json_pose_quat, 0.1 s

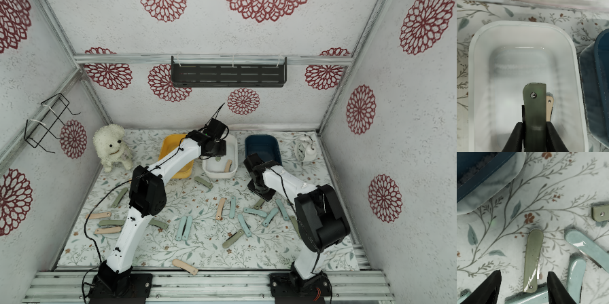R 327 -208 65, 25 -18 -95, -63 -78 -2, 49. L 514 -18 113, 53 -20 -83, -9 -98 18, 22. Camera -125 -53 879, 64 -1 -77, -1 -100 1
{"right": {"position": [0.327, -0.208, 0.065], "rotation": [0.043, 0.931, -0.330, 0.150], "gripper": 0.049}, "left": {"position": [0.514, -0.018, 0.113], "rotation": [0.098, 0.956, -0.020, 0.277], "gripper": 0.022}}

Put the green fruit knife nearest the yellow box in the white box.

{"right": {"position": [0.312, -0.212, 0.069], "rotation": [0.063, 0.920, -0.353, 0.156], "gripper": 0.050}, "left": {"position": [0.533, -0.023, 0.130], "rotation": [0.122, 0.945, -0.037, 0.301], "gripper": 0.000}}
